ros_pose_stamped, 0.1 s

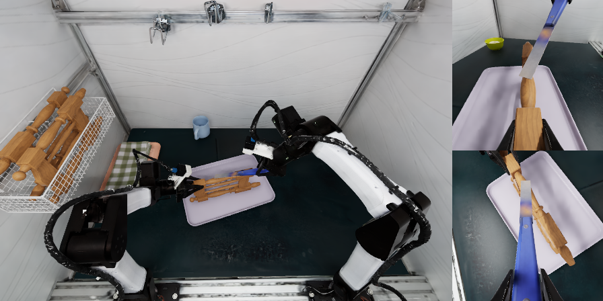R 320 -62 239, 8 50 -86, 96 -26 -6, 27. L 337 153 127, 24 -95 -21, -97 -24 0, 26. Camera -58 59 795, 64 -1 -77, -2 -100 0
right_pose: {position: {x: 0.3204, y: -0.0619, z: 0.2394}, orientation: {x: -0.772, y: -0.578, z: -0.191, w: 0.183}}
right_gripper: {position: 0.0266}
left_pose: {position: {x: 0.3372, y: 0.1530, z: 0.1271}, orientation: {x: 0.613, y: -0.479, z: 0.495, w: 0.387}}
left_gripper: {position: 0.0260}

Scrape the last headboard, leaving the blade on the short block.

right_pose: {position: {x: 0.3158, y: -0.0703, z: 0.2545}, orientation: {x: -0.750, y: -0.583, z: -0.240, w: 0.202}}
right_gripper: {position: 0.0199}
left_pose: {position: {x: 0.3371, y: 0.1528, z: 0.1271}, orientation: {x: 0.613, y: -0.480, z: 0.495, w: 0.386}}
left_gripper: {position: 0.0199}
